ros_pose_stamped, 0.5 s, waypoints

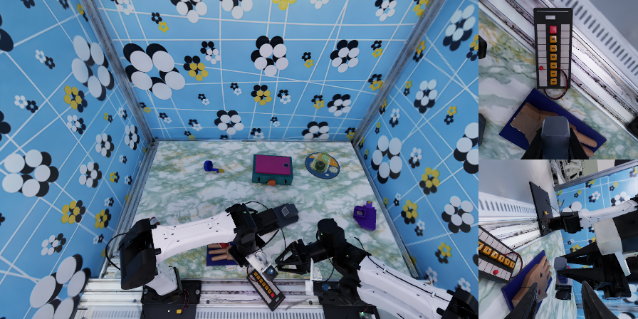R 60 -63 142, -26 95 -18, 20 24 95, 44. L 78 35 123, -17 -13 -98, -66 75 1, 24. Camera -119 67 883, 64 0 -77, 1 -100 0
right_pose: {position: {x: 0.0604, y: -0.0632, z: 0.1416}, orientation: {x: 0.003, y: -0.770, z: -0.616, w: 0.169}}
right_gripper: {position: 0.0439}
left_pose: {position: {x: 0.0777, y: 0.0352, z: 0.1235}, orientation: {x: 0.350, y: -0.930, z: 0.033, w: 0.105}}
left_gripper: {position: 0.0237}

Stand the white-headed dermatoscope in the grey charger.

right_pose: {position: {x: 0.0833, y: -0.0443, z: 0.1396}, orientation: {x: -0.002, y: -0.771, z: -0.612, w: 0.174}}
right_gripper: {position: 0.0429}
left_pose: {position: {x: 0.0565, y: 0.0248, z: 0.1498}, orientation: {x: 0.146, y: -0.978, z: 0.104, w: 0.109}}
left_gripper: {position: 0.0000}
